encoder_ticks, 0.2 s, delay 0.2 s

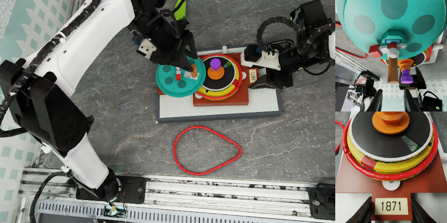R joints 17 109 62 -28 -44 -68, 318 -85 50, -3 71 -71, 100 3 -1, 50. L joints -25 109 98 -77 31 -96, 301 76 175, -16 -47 -87, 95 -32 0, 27. Camera -1 3 712, 31 21 -93, 7 -98 -20
2246,3291,2757,1724,1552,1272,50,1762,3285,3166,1177,2399,956,27

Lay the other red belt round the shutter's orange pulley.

2246,3291,2757,1724,1552,1272,9,1725,3267,3186,1131,2357,1083,26
